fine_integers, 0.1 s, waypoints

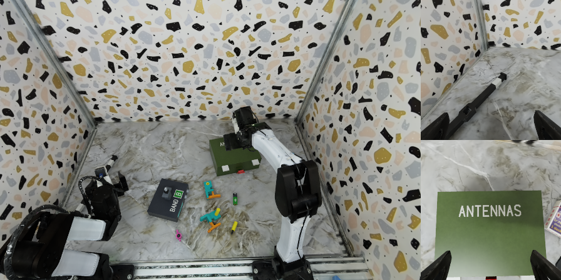R 470 -189 158, 51 9 -85, 19 -98 0, 92. L 327 354 120, 88 42 -22, 41 -91 -11, 93. Camera -119 -55 884, 64 -2 -77, -3 -100 0
47006,-18941,15807,-29666,-2837,-8340,9194,32673,35394,12016,-21812,-3676,-17009,9280

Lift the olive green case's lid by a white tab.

45734,-19286,14029,-29978,-2852,-7458,9278,32672,35397,12021,-21807,-3673,-17009,9280
